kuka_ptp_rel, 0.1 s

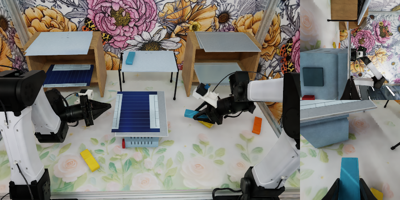R joints -3 88 47 -27 -47 -62, 307 -194 103, 29 72 -63, 93 -35 3, 29. L joints 0 111 26 86 73 -92, 320 143 135, 30 -95 0, 1 0 100, 0. Camera -246 11 664, 75 -3 -66, -3 -100 2

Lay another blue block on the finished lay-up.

R: PTP_REL {A1 1.39, A2 -0.57, A3 1.60, A4 0.99, A5 2.21, A6 4.46}
R: GRIP(14.9)
